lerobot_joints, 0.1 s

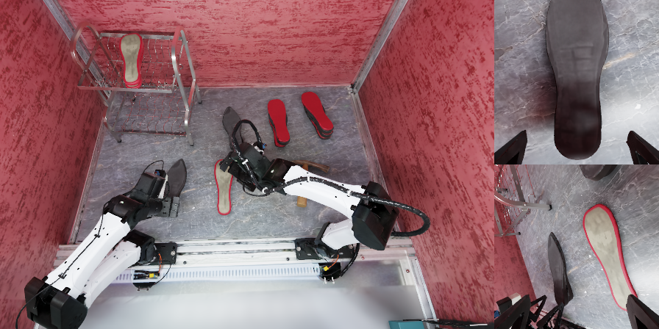R joints 54 82 58 -24 2 82, 239 4 156, 43 50 -75, -32 -69 -65, 94. L joints -25 42 27 -53 -5 -14, 160 250 70, 38 -7 -92, -15 -99 1, 94. Camera -148 -24 955, 46 -2 -89, -4 -100 1
{"right_j1.pos": 53.7, "right_j2.pos": 81.8, "right_j3.pos": 57.5, "right_j4.pos": -24.5, "right_j5.pos": 1.9, "right_j6.pos": 81.9, "right_grip.pos": 99, "left_j1.pos": -25.4, "left_j2.pos": 41.6, "left_j3.pos": 27.1, "left_j4.pos": -52.9, "left_j5.pos": -5.3, "left_j6.pos": -14.4, "left_grip.pos": 99}

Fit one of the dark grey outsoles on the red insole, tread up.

{"right_j1.pos": 44.3, "right_j2.pos": 72.8, "right_j3.pos": 44.9, "right_j4.pos": 3.1, "right_j5.pos": -16.7, "right_j6.pos": 92.3, "right_grip.pos": 100, "left_j1.pos": -25.4, "left_j2.pos": 42.9, "left_j3.pos": 23.1, "left_j4.pos": -48.0, "left_j5.pos": -5.9, "left_j6.pos": -15.7, "left_grip.pos": 100}
